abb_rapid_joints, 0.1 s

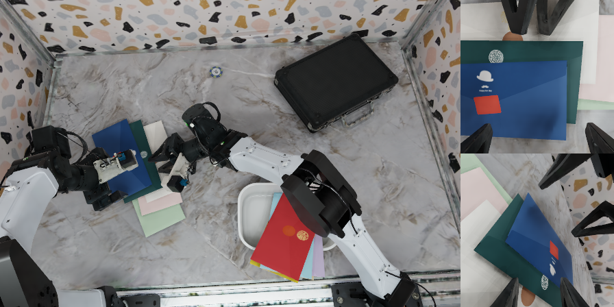R joints 44 144 106 0 -47 -94, 348 211 50, -14 89 -42, 38 44 81, 38. L joints 13 92 56 -43 25 80, 308 307 64, 23 -37 -90, -92 -37 -9, 85. Camera 51 38 828, 38 -2 -93, -5 -100 0
T_ROB_R: MoveAbsJ [44.5,144.3,105.6,-0.2,-46.9,-93.9], vmax, fine, tool0;
T_ROB_R: g_MoveTo 38.3;
T_ROB_L: MoveAbsJ [13.1,92.2,56.1,-43.4,25.0,80.1], vmax, fine, tool0;
T_ROB_L: g_MoveTo 85.4;

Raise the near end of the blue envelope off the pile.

T_ROB_R: MoveAbsJ [44.4,145.0,107.4,-1.6,-48.3,-94.0], vmax, fine, tool0;
T_ROB_R: g_MoveTo 38.4;
T_ROB_L: g_MoveTo 86.1;
